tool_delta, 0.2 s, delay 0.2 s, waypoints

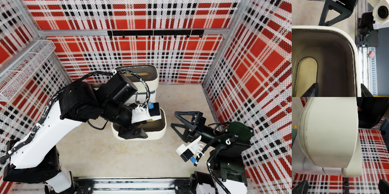R 111 426 236, -88 -2 48, -1 -100 -6, 95. L -9 423 204, 61 79 0, 2 -2 -100, 50. Camera 795, 0 77 64, 100 1 0

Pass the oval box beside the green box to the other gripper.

R514492529502500505501 L504501491500505504458
